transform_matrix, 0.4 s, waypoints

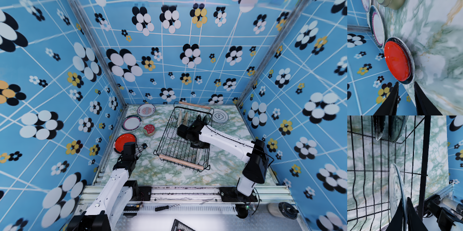R 242 -110 162, 22 -42 -88, -22 -90 37, 6. L 235 376 66, 59 41 -70, -55 -42 -72, 30. Camera -47 67 798, 64 1 -77, 1 -100 0
right matrix: 0.949 -0.223 0.223 0.242 -0.112 -0.900 -0.420 -0.110 0.294 0.374 -0.879 0.162; gripper: 0.006
left matrix: 0.589 -0.552 0.591 0.235 -0.808 -0.425 0.409 0.376 0.025 -0.718 -0.696 0.066; gripper: 0.030

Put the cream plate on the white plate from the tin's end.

right matrix: 0.931 -0.221 0.292 0.242 -0.157 -0.961 -0.227 -0.140 0.331 0.165 -0.929 0.232; gripper: 0.000
left matrix: 0.621 -0.576 0.531 0.235 -0.768 -0.582 0.267 0.326 0.156 -0.574 -0.804 0.106; gripper: 0.031
